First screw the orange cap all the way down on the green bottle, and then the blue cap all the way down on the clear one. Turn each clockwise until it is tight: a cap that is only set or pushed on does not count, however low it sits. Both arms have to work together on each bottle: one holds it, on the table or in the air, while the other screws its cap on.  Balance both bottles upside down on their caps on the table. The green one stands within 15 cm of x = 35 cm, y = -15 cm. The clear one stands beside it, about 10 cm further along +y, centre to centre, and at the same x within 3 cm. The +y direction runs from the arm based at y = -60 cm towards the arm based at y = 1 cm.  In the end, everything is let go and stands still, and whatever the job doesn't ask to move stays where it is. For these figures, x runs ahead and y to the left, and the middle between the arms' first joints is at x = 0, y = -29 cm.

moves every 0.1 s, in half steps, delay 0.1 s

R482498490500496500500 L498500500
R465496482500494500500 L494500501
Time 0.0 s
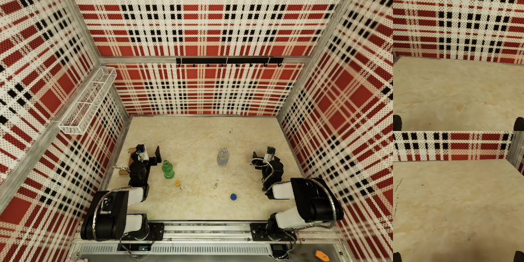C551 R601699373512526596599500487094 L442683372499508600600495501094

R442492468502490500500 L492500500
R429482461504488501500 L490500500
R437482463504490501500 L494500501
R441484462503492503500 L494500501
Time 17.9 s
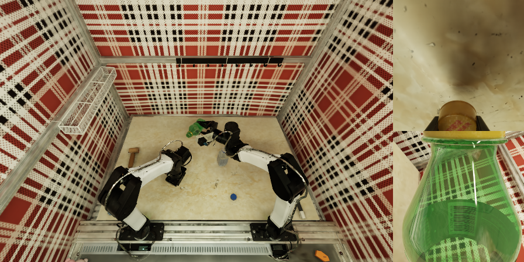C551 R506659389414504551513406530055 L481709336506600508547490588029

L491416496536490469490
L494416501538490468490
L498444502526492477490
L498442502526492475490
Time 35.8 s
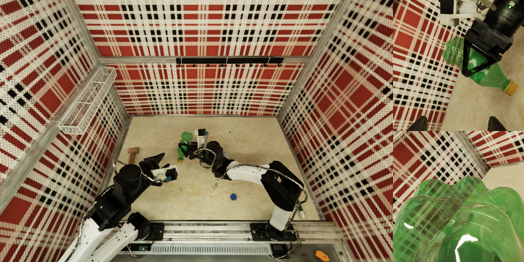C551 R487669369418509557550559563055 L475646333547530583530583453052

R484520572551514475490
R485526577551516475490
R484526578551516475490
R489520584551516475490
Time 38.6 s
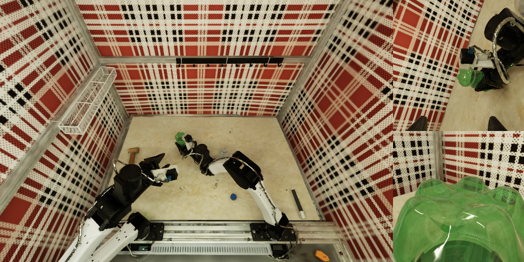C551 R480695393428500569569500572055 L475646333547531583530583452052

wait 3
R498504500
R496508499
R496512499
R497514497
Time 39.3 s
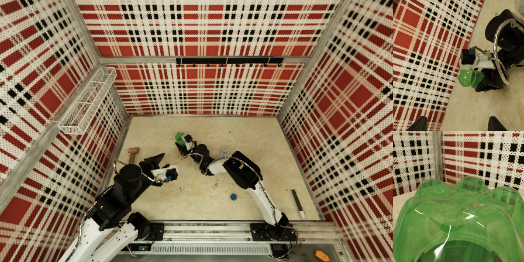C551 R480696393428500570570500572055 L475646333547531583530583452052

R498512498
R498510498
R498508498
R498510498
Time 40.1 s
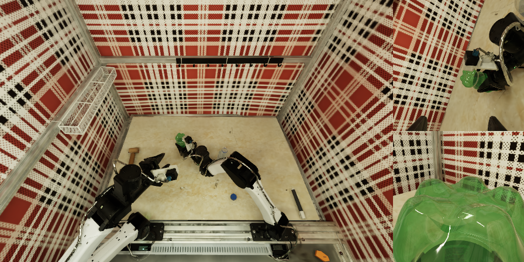C551 R480698393428498570570500572055 L475646333547530583530583453052

R500500500500500500490
hold
hold
hold
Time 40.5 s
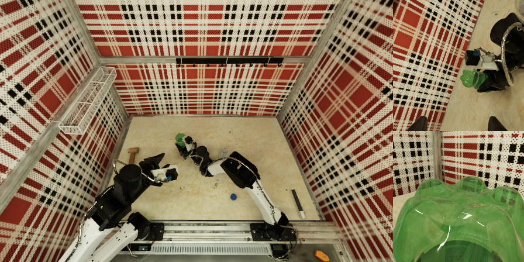C551 R480698393428497570570500572055 L475646333547530583530583453052

R500502500500500500537
R500502500500500500537
R500502500500500500531
hold
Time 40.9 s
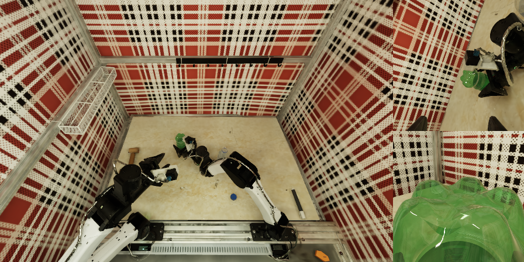C551 R480698393428497570570500572090 L475646333547530583530583453052

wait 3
R511500488 L502502500498500498500
R521498478 L503502503497500493500
R543494456 L507506506494502488500
R558482441 L509508506491502484500
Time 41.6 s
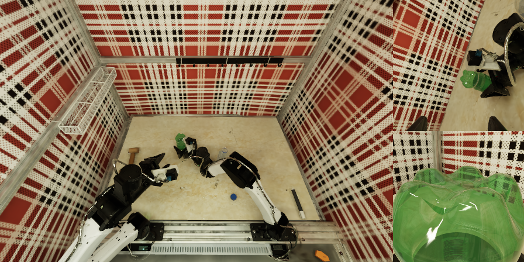C551 R482703391428501570570500572091 L476647333547530583531582452052

R547452455505500505500 L507504504493502486500
R541406462510500508500 L511504505492502482500
R543390465513498507500 L513506507492502480500
R543402463509498504500 L512508509492502482500
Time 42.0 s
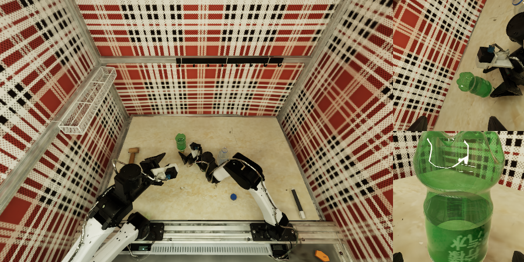C551 R490700383428503570570499572091 L476648334550529582537578449052

R535396473506496499500 L513506507490502481500
R528398486504496493500 L513502507490502479500
R529400490499494485500 L514506509489502477500
R521430490497494487500 L512508509489502483500
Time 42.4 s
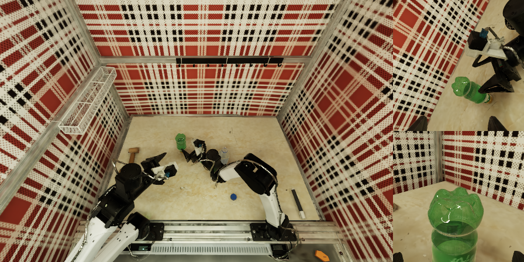C551 R493686381429500570570497571091 L477648335552528581543573447052

R519442488493494484500 L512510509489502483500
R515452487490492479500 L514506509490504481500
R519434488491492477500 L514510509490502479500
R516430491495492485500 L513508507491502484500
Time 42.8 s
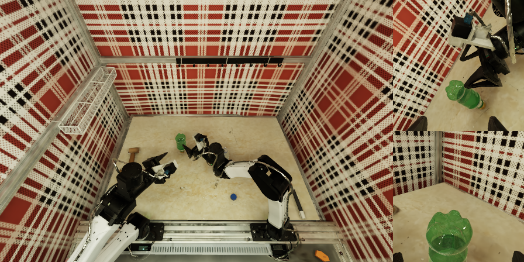C551 R496676381428508569569493572091 L479650336555526579549567444052

R517416489497492487500 L515506507491502484500
R518424486496492483500 L514506509490502481500
R522422484493490478500 L516510512488502481500
R520434484495492485500 L512510511489502485500
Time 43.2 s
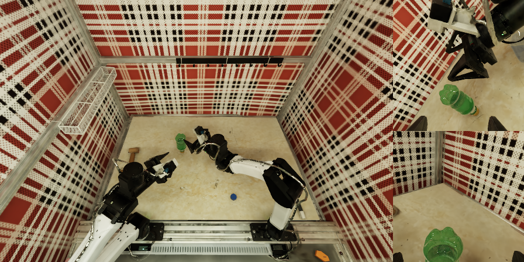C551 R498664381428513568567488574091 L480651337558525578553561441052

R528430478494490482500 L516508512491502484505
R533438471491488475500 L518508512490502481505
R540430468490486471500 L519512515490502479500
R555424457489482465500 L527516518487504477505
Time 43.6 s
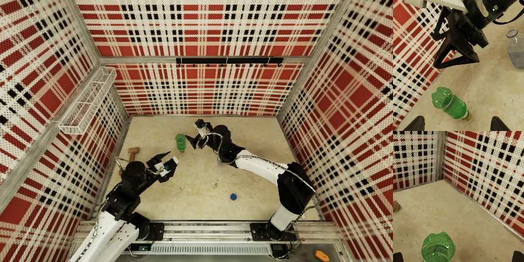C551 R501653381427521565563484576091 L482652339560524576557554438056

R566434443489480459500 L532516522486504472505
R574470428485476449500 L537516525484504470509
R576504419482474445500 L541516526485504468507
R577536413478472444495 L550514526485504466512
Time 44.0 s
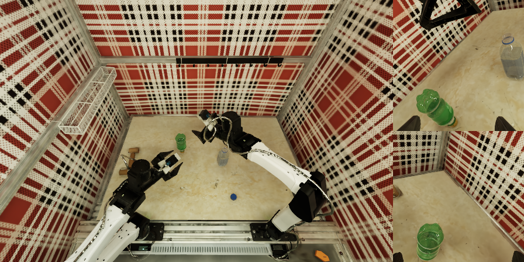C551 R511641376428535560554473580091 L487657342563523574562542434066

R578552409478470444495 L551512528485504466509
R578560409479470448495 L555512529487504466512
R576556408482470453500 L553514530489502467508
R561538421486476464500 L542506524494500472505
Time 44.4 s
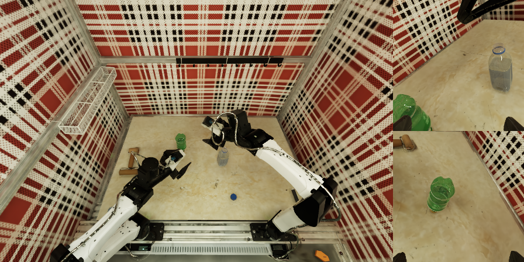C551 R520649369434557550539469587086 L494663346568522570565528429080

R559536421487476468500 L540508523496500474507
R559540421487476468500 L540504523497498475506
R555534428490480473500 L538508523499498479500
R558544425488478471500 L538522521496498483500
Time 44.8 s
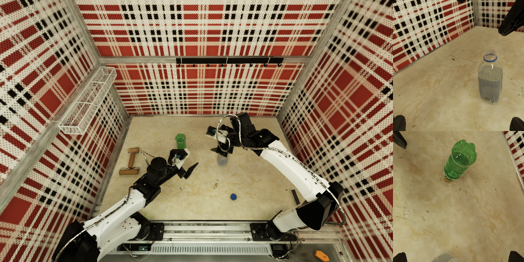C551 R528655361441570541525467591085 L501668349571519567565517426088

R561556421485478466500 L538520521498496481500
R559556429485482468500 L535518518500496484500
R561558428485482466495 L535524518499496485506
R564560424485482466495 L534522520501496486506
